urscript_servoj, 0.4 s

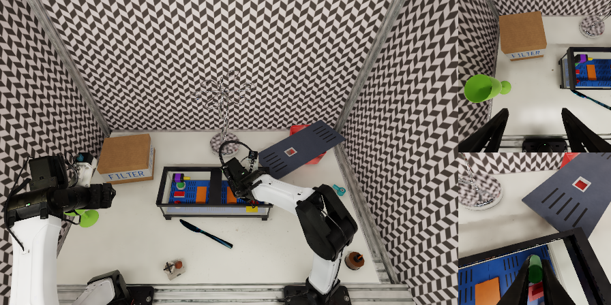R joints 39 104 69 -29 38 43, 384 -127 105, 65 -26 -71, -27 -96 11, 19. L joints 17 57 70 -69 10 14, 236 348 266, 58 0 -82, 0 -100 0, 77. Camera -119 -37 889, 63 0 -78, 0 -100 -1
servoj([0.6843, 1.8173, 1.2038, -0.4977, 0.6645, 0.7505]) # right
rq_move(204) # right
servoj([0.3021, 0.9917, 1.2269, -1.2006, 0.1741, 0.2525]) # left
rq_move(51) # left

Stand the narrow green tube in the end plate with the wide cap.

servoj([0.7030, 1.8265, 1.2116, -0.5136, 0.6686, 0.7739]) # right
rq_move(221) # right
rq_move(54) # left
